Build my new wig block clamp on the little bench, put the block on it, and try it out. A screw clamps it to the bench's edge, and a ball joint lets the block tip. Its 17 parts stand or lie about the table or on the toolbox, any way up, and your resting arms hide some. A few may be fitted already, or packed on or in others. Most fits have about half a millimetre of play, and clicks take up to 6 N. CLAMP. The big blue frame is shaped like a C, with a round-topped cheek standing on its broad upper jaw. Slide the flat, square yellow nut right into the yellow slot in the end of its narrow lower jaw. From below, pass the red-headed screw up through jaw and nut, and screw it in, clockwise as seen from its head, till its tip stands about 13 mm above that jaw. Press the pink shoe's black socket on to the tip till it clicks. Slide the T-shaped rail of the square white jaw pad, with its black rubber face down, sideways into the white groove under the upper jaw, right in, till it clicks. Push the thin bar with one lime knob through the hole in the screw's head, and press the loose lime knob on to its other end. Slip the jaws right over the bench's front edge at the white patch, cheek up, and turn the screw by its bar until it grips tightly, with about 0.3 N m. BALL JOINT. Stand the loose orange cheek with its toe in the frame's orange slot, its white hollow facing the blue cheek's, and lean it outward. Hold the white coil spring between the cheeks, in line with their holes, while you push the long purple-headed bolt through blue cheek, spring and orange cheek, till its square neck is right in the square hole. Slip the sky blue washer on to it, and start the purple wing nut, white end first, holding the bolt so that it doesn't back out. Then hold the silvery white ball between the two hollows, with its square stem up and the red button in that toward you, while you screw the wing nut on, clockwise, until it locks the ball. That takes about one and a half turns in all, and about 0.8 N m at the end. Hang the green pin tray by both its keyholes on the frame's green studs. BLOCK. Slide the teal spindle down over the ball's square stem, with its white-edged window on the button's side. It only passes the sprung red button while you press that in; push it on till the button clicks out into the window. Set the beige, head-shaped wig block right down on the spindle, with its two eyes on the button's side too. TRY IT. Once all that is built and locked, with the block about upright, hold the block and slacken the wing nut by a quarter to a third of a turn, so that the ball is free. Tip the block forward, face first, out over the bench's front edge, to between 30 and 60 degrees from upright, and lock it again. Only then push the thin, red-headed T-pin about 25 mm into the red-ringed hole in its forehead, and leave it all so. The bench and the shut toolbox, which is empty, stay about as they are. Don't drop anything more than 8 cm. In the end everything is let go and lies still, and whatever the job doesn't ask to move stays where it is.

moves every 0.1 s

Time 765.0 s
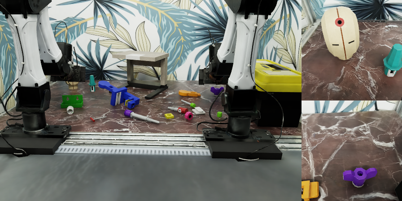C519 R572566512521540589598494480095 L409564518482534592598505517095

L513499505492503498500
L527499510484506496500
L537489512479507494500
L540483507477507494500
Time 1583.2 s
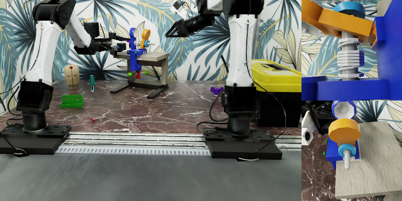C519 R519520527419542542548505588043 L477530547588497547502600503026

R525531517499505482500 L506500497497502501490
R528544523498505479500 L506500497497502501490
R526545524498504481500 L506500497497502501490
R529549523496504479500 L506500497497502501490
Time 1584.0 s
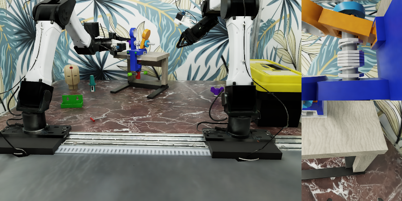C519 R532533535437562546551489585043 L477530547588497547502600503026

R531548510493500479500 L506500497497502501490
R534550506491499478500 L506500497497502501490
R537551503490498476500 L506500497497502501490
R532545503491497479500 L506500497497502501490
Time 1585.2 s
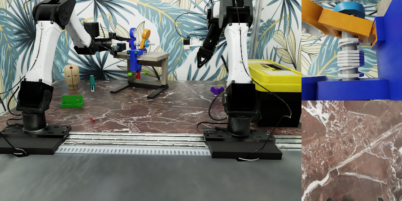C519 R557556536473592530534480592043 L477530547588497547502600503026

R539542481482489480500 L506500497497502501490
R538541478481489481500 L506500497497502501490
R531537478482490484500 L506500497497502501490
R526532480483490486500 L506500497497502501490
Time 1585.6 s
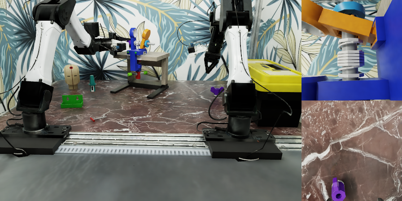C519 R567563533487597518522485596043 L477530547588497547502600503026

R523530483485490488500 L506500497497502501490
R521528484485491489500 L506500497497502501490
R517527485486493492500 L506500497497502501490
R516526486487494493500 L506500497497502501490
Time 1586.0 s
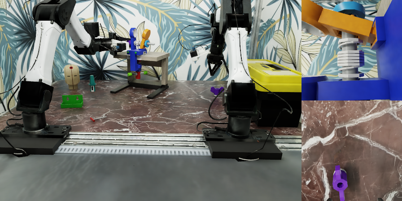C519 R571565531493599512515489598043 L477530547588497547502600503026

R515525486488494493500 L506500497497502501490
R515525487488494493500 L506500497497502501490
R515525487488494494500 L506500497497502501490
R515526487487494494500 L506500497497502501490
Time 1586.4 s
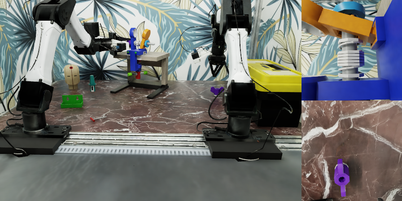C519 R574567530496599509511491599043 L477530547588497547502600503026

R513525487487494494500 L506500497497502501490
R511523488488495495500 L506500497497502501490
R508521488489496496500 L506500497497502501490
R507520488490497497500 L506500497497502501490
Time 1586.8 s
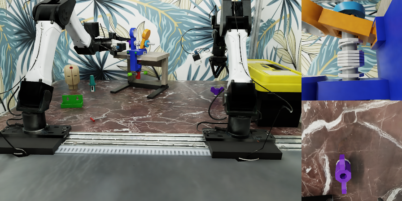C519 R575568529498600507508493599043 L477530547588497547502600503026

R506520489490498497500 L506500497497502501490
R506520489491498497500 L506500497497502501490
R505518491492499498500 L506500497497502501490
R504512493494499499500 L506500497497502501490
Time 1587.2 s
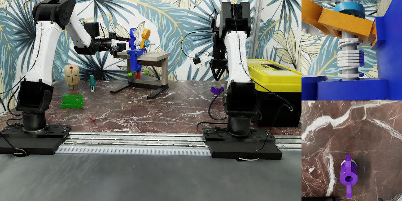C519 R576571528500600502507498600043 L477530547588497547502600503026

R502506495497500499500 L506500497497502501490
R501501498 L506500497497502501490
L506500497497502501490
R499498500 L506500497497502501490
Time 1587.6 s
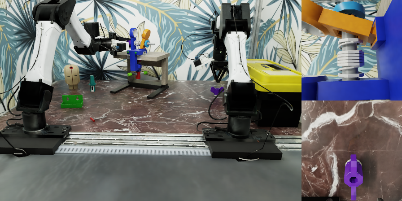C519 R577573527501600498506501600043 L477530547588497547502600503026

R499498500 L506500497497502501490
R499498500 L506500497497502501490
R499498500 L506500497497502501490
R499498500 L506500498497502501490
R499498501 L506500497497502501490
R499497502 L506500497497502501490
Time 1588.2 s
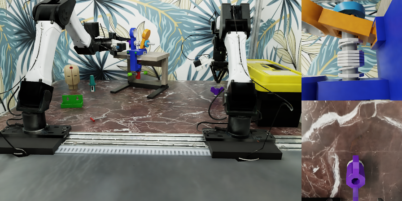C519 R577574526501600498506502600043 L477530547588497547502600503026

R499496502 L506500497497502501490
R499497502 L506500497497502501490
R501507507504500500500 L506500497497502501490
R502515510506499500500 L506500497497502501490
R503519512507499499500 L506500497497502501490
R504515515508499499500 L506500497497502501490
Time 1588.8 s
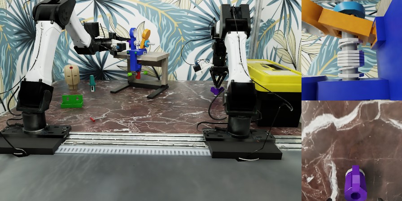C519 R577580526501600499507501600043 L477530547588497547502600503026

R504506516508499499500 L506500497497502501490
R503503511506499499500 L506500497497502501490
R502504505503499500500 L506500497497502501490
R502506499 L506500497497502501490
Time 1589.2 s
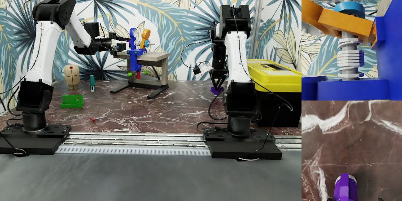C519 R578583528501600502507497600043 L477530547588497547502600503026

R501505498500499500500 L506500497497502501490
R501504498 L506500497497502501490
R502502500500499500500 L506500497497502501490
R502503499 L506500497497502501490
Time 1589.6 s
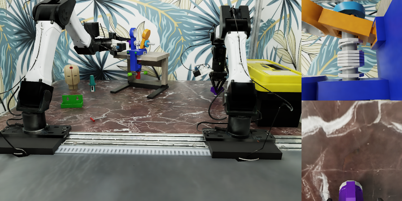C519 R577585527501600501506499600043 L477530547588497547502600503026

L506500497497502501490
L506500497497502501490
R502499501 L506500497497502501490
R502498502 L506500497497502501490
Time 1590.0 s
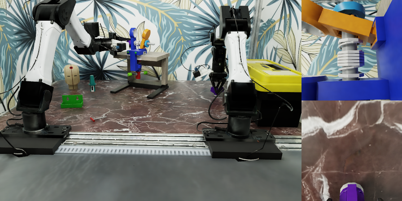C519 R577586527501600501506499600043 L477530547588497547502600503026

R502498501 L506500497497502501490
R501498501 L506501497497502501490
R501498501 L506500497497502501490
L506500497497502501490
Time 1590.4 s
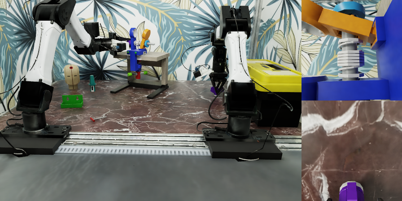C519 R578586527501600501506499600043 L477530547588497547502600503026

L506500497497502501490
L506500497497502501490
L506500497497502501490
L506500497497502501490
L506500497497502501490
L506500497497502501490
L506501497497502501490
R500499500 L506500497497502501490
R500500499 L506500497497502501490
L506500497497502501490
L506500497497502501490
R500503498 L506500497497502501490
R500504498 L506500497497502501490
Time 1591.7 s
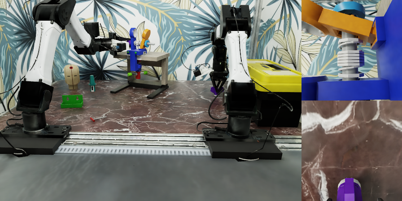C519 R578585528501600502506497600043 L477530547588497547502600503026

R500504497 L506500497497502501490
R500504498 L506500497497502501490
R500503498 L506501497497502501490
R500501500 L506500497497502501490
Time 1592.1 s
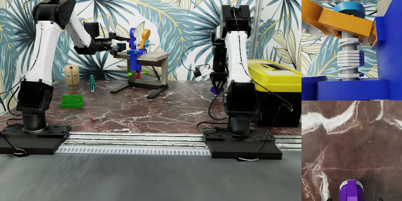C519 R578586527501600502506498600043 L477530547588497547502600503026

L506500497497502501490
L506500497497502501490
L506500497497502501490
L506500497497502501490
L506500497497502501490
R499500500499500500460 L506500497497502501490
R499501500499500500460 L506500497497502501490
R500500500499500500478 L506500497497502501490
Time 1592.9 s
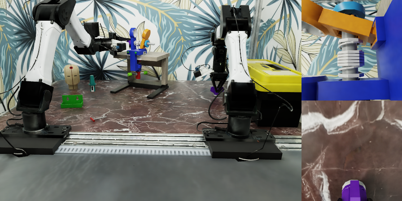C519 R578586527501600502506498600024 L477530547588497547502600503026

R500500500499500500478 L506500497497502501490
R500501500499500500477 L506500497497502501490
R499502499 L506500497497502501490
R499504498 L506500497497502501490
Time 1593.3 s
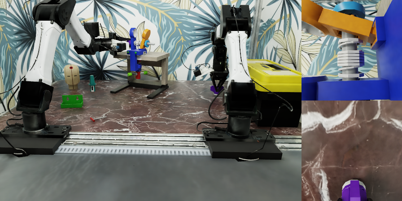C519 R578585527501600502506498600024 L477530547588497547502600503026

R499504498 L506500497497502501490
R500504499 L506500497497502501490
R500504499 L506500497497502501490
R500503499 L506500497497502501490
R500504499 L506500497497502501490
R500503499 L506500497497502501490
R500503499 L506500497497502501490
R500502500 L506500497497502501490
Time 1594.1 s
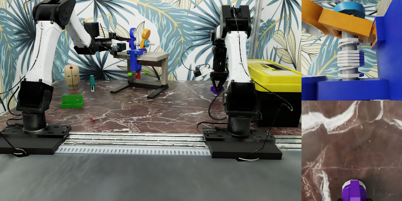C519 R578585527501600501506499600024 L477530547588497547502600503026

L506500497497502501490
L506500497497502501490
L506500497497502501490
L506500497497502501490
R495490496498500500490 L506500497497502501490
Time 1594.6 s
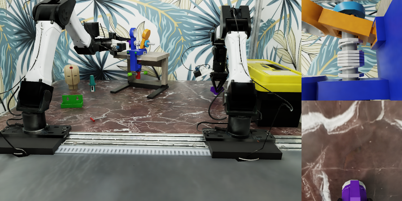C519 R578585527501600501506499600024 L477530547588497547502600503026

R489480491496500501490 L506500497497502501490
R486466497499500502490 L506500497497502501490
R483457503503500503490 L506500497497502501490
R478457516510499506490 L506500497497502501490
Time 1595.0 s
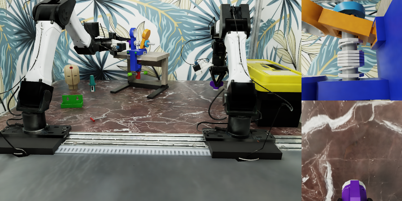C519 R576578528500600501505499600024 L477530547588497547502600503026

R474461524516498509490 L506500497497502501490
R474468527519496511490 L506500497497502501490
R474469530523495512490 L506500497497502501490
R472467534527493513490 L506500497497502501490
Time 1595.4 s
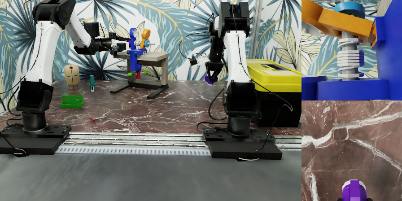C519 R571574534491599513503488599024 L477530547588497547502600503026

R470465536528492513490 L506500497497502501490
R468463538530490513490 L506500497497502501490
R467461538531489513490 L506501497497502501490
R467458534532487513490 L506500497497502501490
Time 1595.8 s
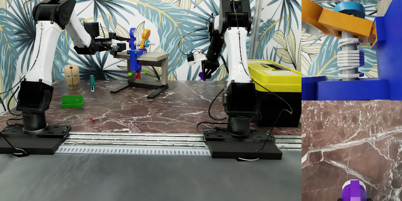C519 R565571540481594528500472596024 L477530547588497547502600503026

R468452534533487513490 L506500497497502501490
R468448531533486512490 L506500497497502501490
R467445529534486512490 L506500497497502501490
R467443525534485511490 L506500497497502501490
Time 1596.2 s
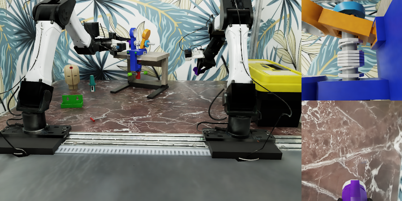C519 R557565547466582547495449586024 L477530547588497547502600503026

R467441521534484511490 L506500497497502501490
R467438518534484510490 L506500497497502501490
R468437514534483509490 L506500497497502501490
R468435509534483508490 L506500497497502501490
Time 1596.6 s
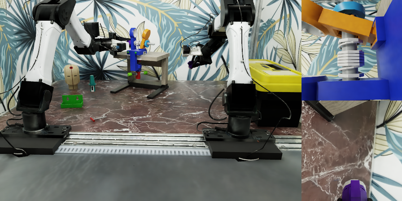C519 R551558551454568557491433574024 L477530547588497547502600503026

R468434505534482508490 L506500497497502501490
R469434500534482507490 L506500497497502501490
R469434496535482507490 L506500497497502501490
R470434491535482506490 L506500497497502501490
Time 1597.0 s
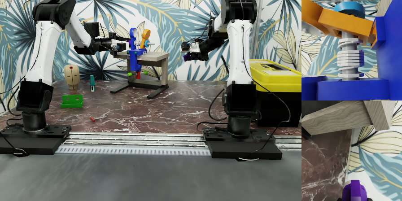C519 R543548551440549563488417554024 L477530547588497547502600503026

R470434487535481506490 L506500497497502501490
R471434483535481505490 L506500497497502501490
R472434479536481504490 L506500497497502501490
R473436475536481503490 L506500497497502501490
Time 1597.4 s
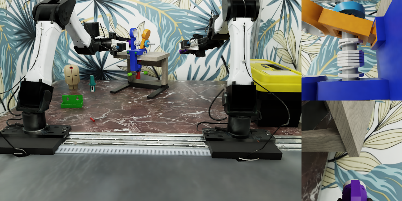C519 R537538547429532563486406532024 L477530547588497547502600503026

R474438471536481502490 L506500497497502501490
R475440467535481501490 L506500497497502501490
R476443464535481501490 L506500497497502501490
R477446461535481500490 L506500497497502501490
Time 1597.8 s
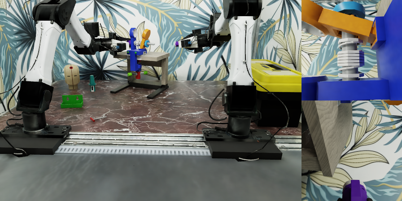C519 R532530540419516557486401507024 L477530547588497547502600503026

R477450459534482499490 L506500497497502501490
R476457461533484499490 L506500497497502501490
R474463464532486499490 L506500497497502501490
R470476474526491499490 L506500497497502501490
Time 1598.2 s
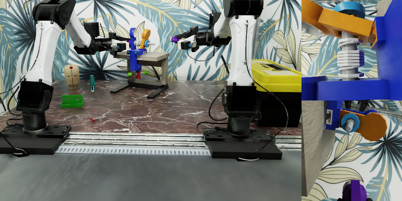C519 R525525532412505547486402485024 L477530547588497547502600503026

R469487482520495499490 L506500497497502501490
R478487488516498500490 L506500497497502501490
R483492493512500500490 L506500497497502501490
R487497496509501500490 L506500497497502501490
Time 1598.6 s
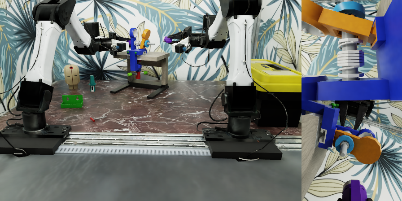C519 R518524528409502542487404476024 L477530547588497547502600503026

R485501497507501500490 L506500497497502501490
R487502497506501501490 L506500497497502501490
R490503497505501501490 L506500497497502501490
R492501497505501501490 L506500497497502501490
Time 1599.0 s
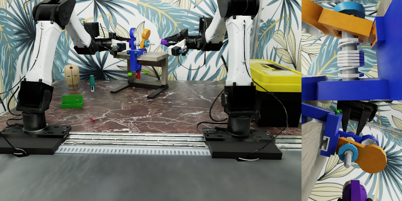C519 R514527528409502542487404475024 L477530547588497547502600503026

R492500497505501501490 L506500497497502501490
R491500496505501501490 L506500497497502501490
R491501496505501501490 L506500497497502501490
R491501496505501501490 L506500497497502501490
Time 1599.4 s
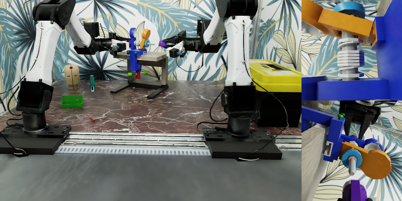C519 R512529528409502542487404476024 L477530547588497547502600503026

R492499497505501501490 L506500497497502501490
R494497497505501501490 L506500497497502501490
R497495497505501501490 L506500497497502501490
R498494497505501501490 L506500497497502501490
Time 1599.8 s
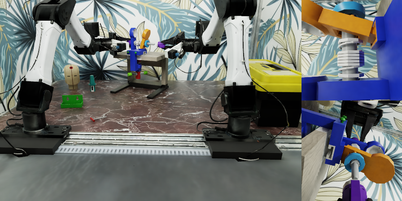C519 R511530527409502542487404476024 L477530547588497547502600503026

R498494497505501501490 L506500497497502501490
R498494497505501501490 L506500497497502501490
R498493498504500501490 L506500497497502501490
R500493499503500501490 L506500497497502501490
